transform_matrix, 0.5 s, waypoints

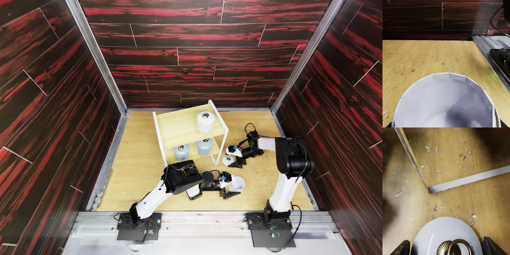R 314 -162 25, -1 76 -65, 100 0 -2, 73. L 158 -173 46, 3 -99 -10, -100 -3 0, 74. Camera -114 59 876, 62 0 -78, 0 -100 0
right matrix: 0.010 1.000 -0.014 0.314 0.651 0.004 0.759 -0.162 0.759 -0.017 -0.651 0.025; gripper: 0.073
left matrix: -0.001 -1.000 0.029 0.158 -0.100 -0.029 -0.995 -0.173 0.995 -0.004 -0.100 0.046; gripper: 0.074

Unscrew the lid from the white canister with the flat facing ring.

right matrix: 0.007 1.000 -0.007 0.319 0.652 0.000 0.758 -0.161 0.758 -0.010 -0.652 0.020; gripper: 0.086
left matrix: 0.015 -0.999 0.031 0.158 -0.116 -0.033 -0.993 -0.171 0.993 0.011 -0.116 0.042; gripper: 0.087
